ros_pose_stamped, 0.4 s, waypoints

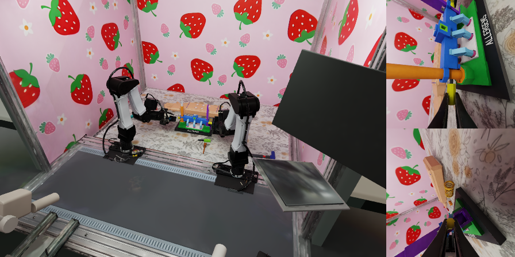R 307 -108 65, 74 52 -43, -50 -1 -87, 13. L 301 135 66, 66 -65 -37, -50 -2 -87, 13. Camera -871 -350 872, 78 25 -58, 30 -95 0
right_pose: {position: {x: 0.3065, y: -0.1082, z: 0.0653}, orientation: {x: -0.687, y: 0.492, z: -0.178, w: 0.505}}
right_gripper: {position: 0.0132}
left_pose: {position: {x: 0.3005, y: 0.1353, z: 0.0662}, orientation: {x: -0.455, y: 0.690, z: -0.550, w: 0.118}}
left_gripper: {position: 0.0131}

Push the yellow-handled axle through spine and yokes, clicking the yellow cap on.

right_pose: {position: {x: 0.2972, y: -0.0839, z: 0.0800}, orientation: {x: -0.696, y: 0.454, z: -0.142, w: 0.538}}
right_gripper: {position: 0.0000}
left_pose: {position: {x: 0.2903, y: 0.1090, z: 0.0760}, orientation: {x: -0.411, y: 0.705, z: -0.571, w: 0.083}}
left_gripper: {position: 0.0000}
